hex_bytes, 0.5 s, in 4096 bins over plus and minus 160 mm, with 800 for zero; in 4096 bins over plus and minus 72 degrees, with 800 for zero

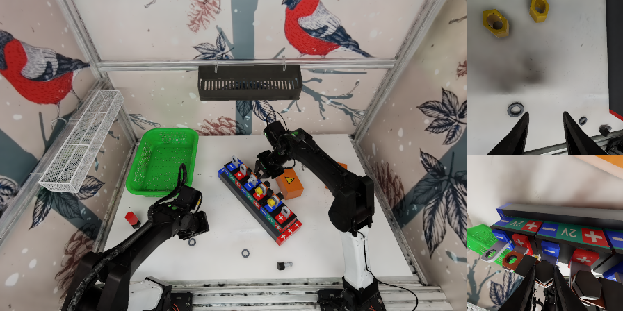R 97 738 519, -43 90 8, 53 33 -78, 24. L -121 825 339, 23 94 23, 93 -29 24, 46. Camera 887, 0 77 64, 100 0 0

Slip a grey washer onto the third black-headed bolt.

800800800800800800FFF7276C780F8E67358CF7C3
